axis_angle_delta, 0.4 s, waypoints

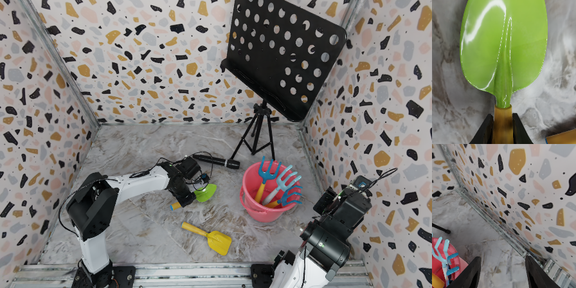R 142 -442 300, 63 -62 -48, -70 -71 0, 50. L 272 31 39, 9 -17 -98, -83 -56 2, 20. Camera -134 -67 881, 64 -2 -76, -1 -100 1

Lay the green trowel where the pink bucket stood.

right position: 0.0 0.0 0.0; gripper: 5.0
left position: 9.3 9.2 1.8; rotation: -0.02 -0.10 0.99 30.2; gripper: 0.0
